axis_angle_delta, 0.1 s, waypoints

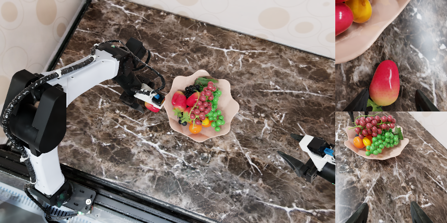R 340 -280 151, 39 75 -53, 92 -37 14, 58. L 361 161 33, -12 -44 -89, -97 23 2, 61. Camera 156 14 748, 27 9 -96, 33 -94 0

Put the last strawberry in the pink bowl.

right position: 0.0 0.0 0.0; rotation: 0.94 0.14 0.30 0.3; gripper: 5.7
left position: 0.9 -1.1 -1.5; rotation: -0.37 -0.69 0.62 2.5; gripper: 6.1
